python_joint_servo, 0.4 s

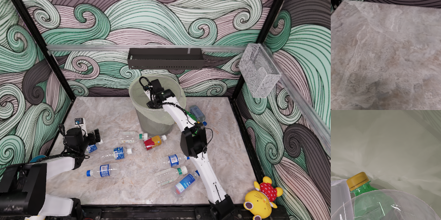R joints 29 149 149 -55 5 -14, 560 -18 128, 55 20 -81, 59 -78 21, 58. L joints 3 82 26 28 -7 -3, 384 335 112, 88 15 -46, 16 -99 -1, 94. Camera -128 -64 881, 65 -1 -76, -1 -100 1
right.servo_j([0.500, 2.609, 2.599, -0.957, 0.084, -0.245])
right.gripper.move(0.058)
left.servo_j([0.045, 1.438, 0.460, 0.493, -0.127, -0.060])
left.gripper.move(0.094)

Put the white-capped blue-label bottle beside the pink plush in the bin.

right.servo_j([0.500, 2.592, 2.578, -0.944, 0.081, -0.248])
right.gripper.move(0.018)
